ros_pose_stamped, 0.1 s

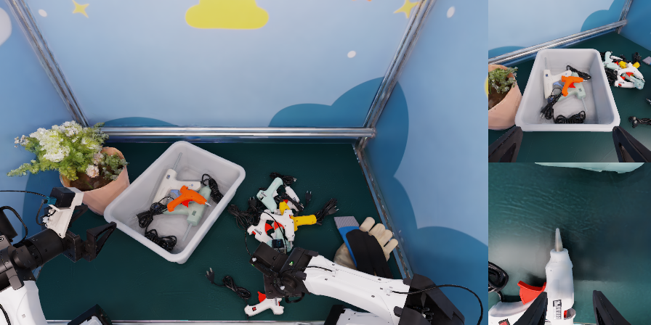R 125 -166 47, 18 1 -98, 8 -100 0, 47. L 188 275 324, 79 -45 -42, -50 -87 1, 90. Camera -136 -52 895, 65 -1 -76, 0 -100 1
right_pose: {position: {x: 0.1253, y: -0.1661, z: 0.0474}, orientation: {x: -0.995, y: -0.042, z: -0.092, w: 0.003}}
right_gripper: {position: 0.0467}
left_pose: {position: {x: 0.1884, y: 0.2747, z: 0.3237}, orientation: {x: 0.816, y: -0.215, z: 0.518, w: 0.139}}
left_gripper: {position: 0.0905}

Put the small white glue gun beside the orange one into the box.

right_pose: {position: {x: 0.1302, y: -0.1595, z: 0.0314}, orientation: {x: -0.994, y: -0.049, z: -0.092, w: 0.017}}
right_gripper: {position: 0.0471}
left_pose: {position: {x: 0.1884, y: 0.2747, z: 0.3239}, orientation: {x: 0.816, y: -0.215, z: 0.519, w: 0.139}}
left_gripper: {position: 0.0916}
